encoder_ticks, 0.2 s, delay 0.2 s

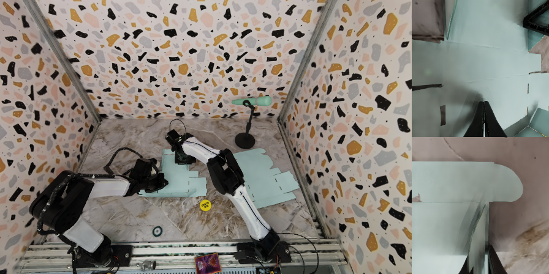R joints 41 142 121 -59 11 39, 418 6 16, 27 -4 -96, 0 -100 5, 13. L joints -26 94 35 5 16 -38, 297 106 15, 39 -50 -77, 0 -84 54, 0. Camera -142 -67 858, 66 -3 -75, -2 -100 1
2510,3667,3423,1381,2174,2494,13,1751,3123,2451,2101,2230,1614,0

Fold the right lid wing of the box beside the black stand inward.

2497,3638,3402,1373,2143,2487,0,1746,3121,2444,2080,2222,1613,0
